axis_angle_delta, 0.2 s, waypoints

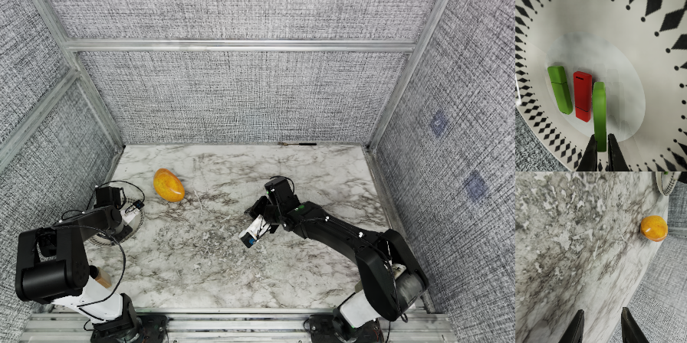R 302 -38 135, 37 61 -70, 39 58 72, 33. L 300 441 37, 27 40 -88, -50 -72 -48, 7. Camera -138 -56 893, 64 0 -77, 0 -100 0

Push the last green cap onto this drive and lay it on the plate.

right position: 0.0 0.0 0.0; gripper: 3.3
left position: 0.5 0.1 -0.7; rotation: 0.13 -0.98 0.14 0.5; gripper: 0.0
